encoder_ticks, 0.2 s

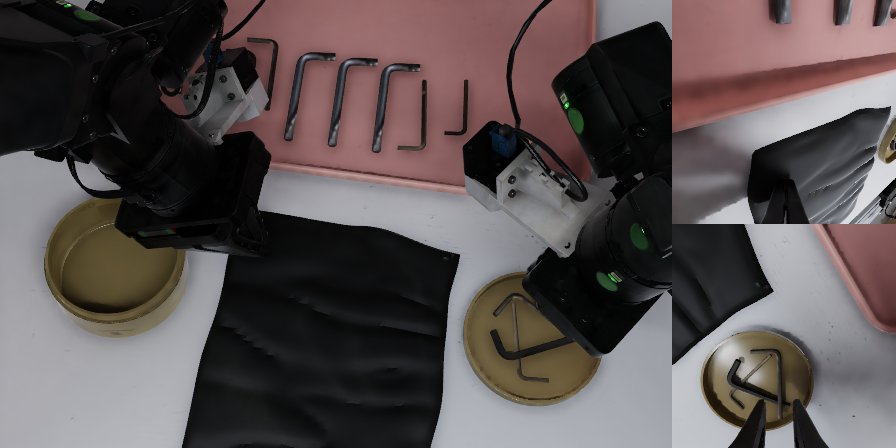R joints 24 90 55 -44 -3 -21, 266 -174 50, 13 14 -98, 71 -70 -1, 17. L joints -27 118 78 -39 30 -20, 322 41 18, -10 -51 -86, -16 -84 52, 0. Camera 3 1 701, 44 -3 -90, -1 -100 3
2319,3067,2670,1543,2016,1806,17,1738,3394,2937,1600,2386,1819,0

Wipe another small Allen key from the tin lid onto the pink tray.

2319,3108,2635,1610,2016,1802,17,1736,3397,2937,1596,2370,1820,0
